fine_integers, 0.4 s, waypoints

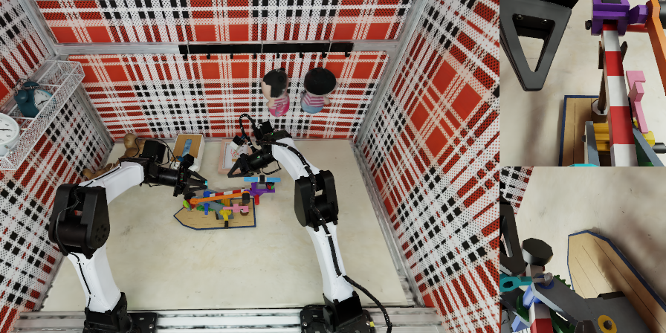R 442 -2 146, -13 84 -53, 49 -41 -77, 0. L 394 91 158, 3 -92 -40, -100 -4 1, 19. Camera -133 -64 879, 64 0 -77, -1 -100 -1
44175,-218,14559,-20424,-6235,-1605,0,39358,9061,15826,15407,-14708,10007,1904

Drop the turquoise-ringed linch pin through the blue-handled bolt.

44170,-210,14569,-20401,-6240,-1621,0,39231,9067,15022,15365,-14717,9985,0
